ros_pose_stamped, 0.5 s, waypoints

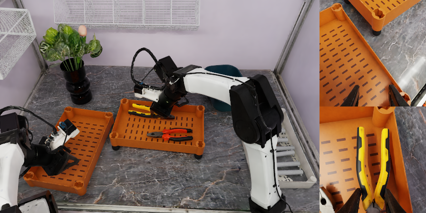R 381 5 89, 23 40 -88, 94 -33 10, 35. L 175 264 104, 45 -47 -76, -72 -70 1, 39. Camera -249 -4 768, 69 -1 -72, 0 -100 1
right_pose: {position: {x: 0.3806, y: 0.0048, z: 0.0890}, orientation: {x: -0.785, y: -0.571, z: -0.220, w: 0.097}}
right_gripper: {position: 0.0352}
left_pose: {position: {x: 0.1753, y: 0.2641, z: 0.1041}, orientation: {x: 0.865, y: -0.363, z: 0.318, w: 0.139}}
left_gripper: {position: 0.0394}

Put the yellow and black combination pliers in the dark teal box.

right_pose: {position: {x: 0.3812, y: 0.0062, z: 0.0984}, orientation: {x: -0.779, y: -0.573, z: -0.233, w: 0.099}}
right_gripper: {position: 0.0000}
left_pose: {position: {x: 0.1753, y: 0.2638, z: 0.1042}, orientation: {x: 0.865, y: -0.363, z: 0.319, w: 0.139}}
left_gripper: {position: 0.0400}
